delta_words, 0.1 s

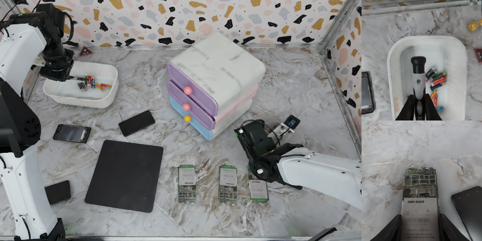R 266 656 291, 45 68 57, 75 6 -66, 50. L -390 578 499, -29 93 21, 18 -16 97, 14. Camera 697, -1 87 50, 100 2 0

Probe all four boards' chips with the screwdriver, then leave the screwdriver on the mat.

R right 4 down 10 away 15 tipaway 1 ccw 4 tipright 2 close 42 L right 0 close 14
